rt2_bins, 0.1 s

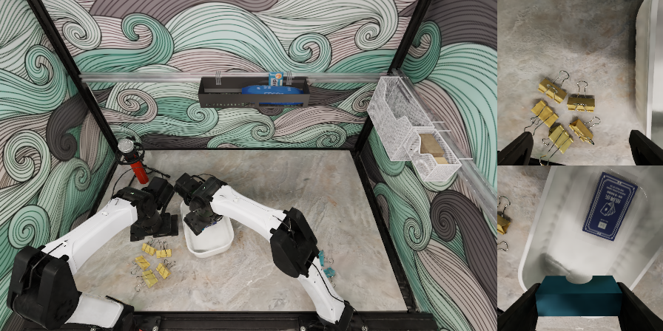R 291 92 125, 21 19 -96, 69 -73 1, 66. L 252 238 117, 14 10 -98, 19 -98 -8, 93. Camera -134 -60 893, 66 0 -75, 0 -100 0

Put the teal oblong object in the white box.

0 128 129 120 129 127 128 187 126 131 129 127 128 123 0
